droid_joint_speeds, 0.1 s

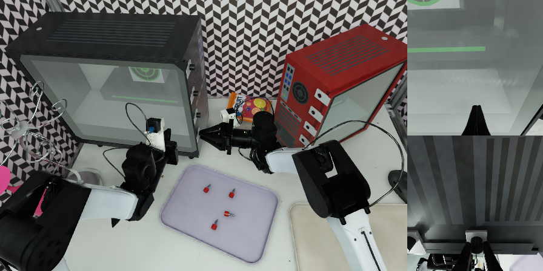R joints 23 147 95 56 -60 93, 491 69 115, 11 99 2, 0 2 -100, 14. L joints -20 106 40 60 -11 -1, 470 169 151, 98 -16 -12, -16 -99 0, 0. Camera 2 -2 725, 62 9 -78, 5 -100 -8

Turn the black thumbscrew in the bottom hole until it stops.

[0.00, -0.02, -0.01, 0.00, 0.00, 0.09, 0.61, -0.01, -0.06, -0.12, 0.06, 0.02, -0.02, 1.00]
